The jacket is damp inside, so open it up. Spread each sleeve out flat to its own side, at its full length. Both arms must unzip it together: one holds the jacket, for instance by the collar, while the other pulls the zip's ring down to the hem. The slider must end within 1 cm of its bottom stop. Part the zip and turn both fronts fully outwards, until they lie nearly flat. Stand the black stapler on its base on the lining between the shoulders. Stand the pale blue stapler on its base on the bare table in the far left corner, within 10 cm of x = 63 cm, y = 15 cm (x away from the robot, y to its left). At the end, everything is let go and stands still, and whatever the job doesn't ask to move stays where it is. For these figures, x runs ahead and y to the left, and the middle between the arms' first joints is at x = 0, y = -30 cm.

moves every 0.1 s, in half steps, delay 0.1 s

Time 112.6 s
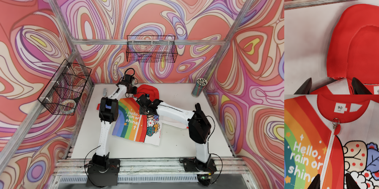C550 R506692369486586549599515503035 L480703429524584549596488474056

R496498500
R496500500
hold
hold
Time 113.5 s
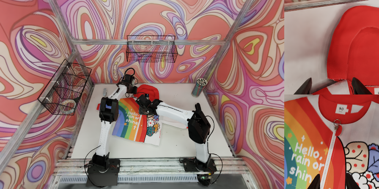C550 R505692370485586550599515503035 L481703430524583550596488474056

R499536577500520511500 L532560511496514501500
R499532575501520513500 L523556493494512500500
R492524569501518515500 L515540490497508499500
R494514547500514511500 L512526493499506498500
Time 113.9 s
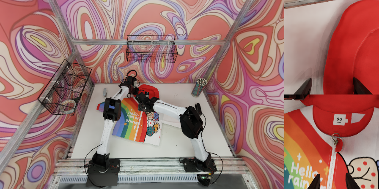C550 R504699382487585552598519493035 L484713435525583549595489470056

R495512538500512511500 L510522492499506498500
R498510533499510509500 L510512492
R498512535499510509500 L509512490497506499500
R502516533498508507500 L508512488497506499500
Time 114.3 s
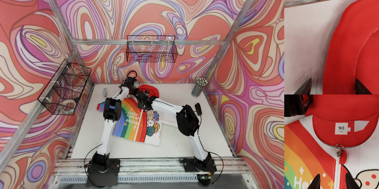C550 R502701388487583554596523487035 L484714435526583550595489470056

R504516526498508505500 L508510488496504500500
R502512523498506505500 L507508489
R501508519498504505500 L506500493
R501508519498504505500 L504500494
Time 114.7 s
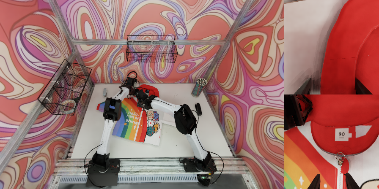C550 R502703392488583554595525483035 L485716435526583549594489469056

R503510520498504505500 L500500496
R504510516498504505500
R504510511 L499500498500500500494
R502506506 L499500498500500500494
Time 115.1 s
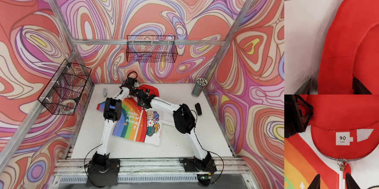C550 R502704395488583555595526481035 L485716434527583548594488468055

R501504504 L498498501500500500488
R501502504 L498498501500500500488
R501502504 L498498501500500500488
R501502504 L500498500500500500488
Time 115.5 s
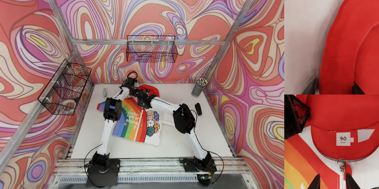C550 R502704395488583555594527481035 L485716434527583548594488468043

R503504501 L498498501500500500494
L498498501500500500494
L498498501500500500494
L498498501500500500504
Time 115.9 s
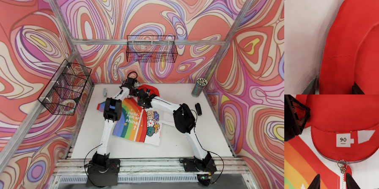C550 R502704395487583554594528480035 L485716434527583548594488468042

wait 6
R501504497
hold
hold
hold
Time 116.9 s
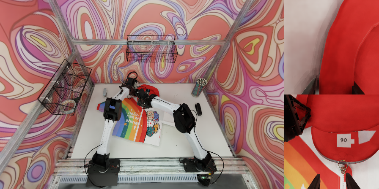C550 R502704395486583554594528481035 L485716434527584548594488468042

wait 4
R507514506
R512526510
R513534512499502498500
R514532514
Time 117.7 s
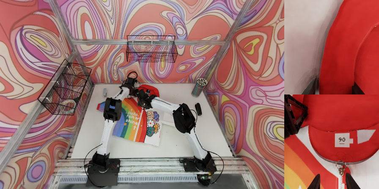C550 R502706395487583554594528480035 L485716434527584548594488467042

R509522514
R504516511
R498512511
R497514510
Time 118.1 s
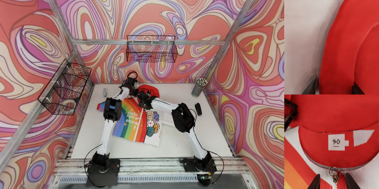C550 R504711396488584553594527479035 L485716434527584548594488467042

R499516509
R498518507
R500512506
R500510506
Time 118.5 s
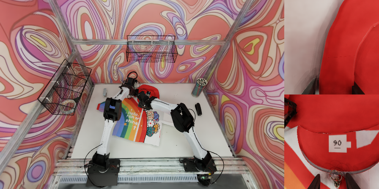C550 R504713397488583554594527479035 L485716434527584548594488467042

R503508503
R503506503500500500495
R503506503499500498495
R503504503499500498494
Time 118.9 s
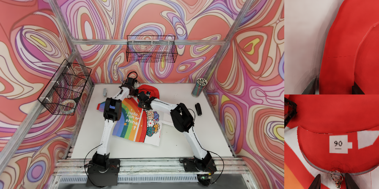C550 R503714397487583554594528479032 L485716434527584548594488467042

R503504503499500498494
R503502503500500500494
R503500501500498500494
R501500502500498500494
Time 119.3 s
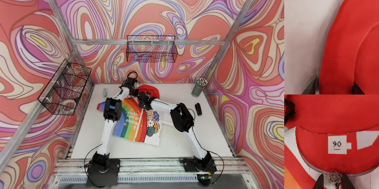C550 R504714398488583554594528479024 L485716434527584548594488467042

R500500500500498500494
R497500499500498500494
R497498499500498500494
R497498499500500500494
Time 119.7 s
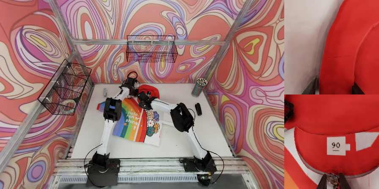C550 R504715398488583554594527479016 L485716434527584548594488467042

R495498498501500502495
R495496498501500502495
R496496500501500502495
R496496501501500502495
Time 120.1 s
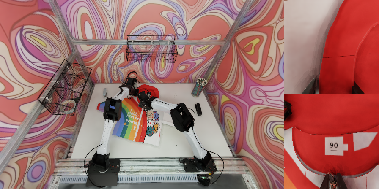C550 R505715398489584554594526479009 L485716434527583548594489467042

R496496501501500502495
R496496501501500502495
R496496500501500502495
R496496500501500502495
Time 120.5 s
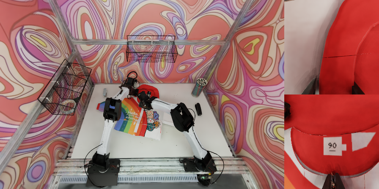C550 R505715398489584554594526478005 L485716434527583548594489467042

R496498500501500502495
R496498500501500502495
R496498500501500502507
R496498500
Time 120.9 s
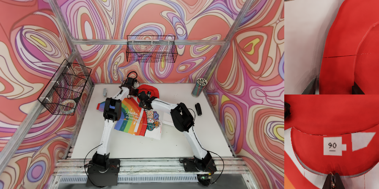C550 R505715398489584554594526478005 L485716434527583548594489467042

R496498501
R496498500
R496498500
R496498501
R496498501
R496498501
R496498501
R498498501
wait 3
R497492497
R495486493
R495484487
R493482481
R492482479
R493480475
